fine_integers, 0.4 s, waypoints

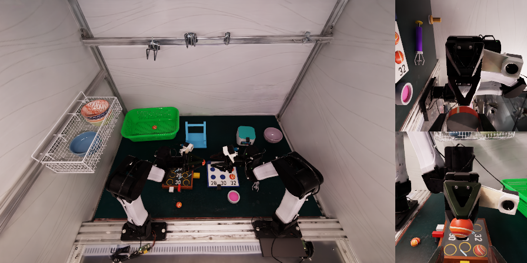R 269 -20 180, 1 100 0, 100 -1 0, 44. L 266 41 176, 0 -100 -1, 2 -1 100, 29. Camera -129 57 874, 65 0 -76, -1 -100 -1
26878,-1956,17970,-12132,-12014,-12163,4413,26560,4065,17600,15762,80,-157,2907

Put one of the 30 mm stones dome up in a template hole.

26363,1524,18088,-12127,-12012,-12096,4568,26637,3961,17897,15726,-17,-59,2494
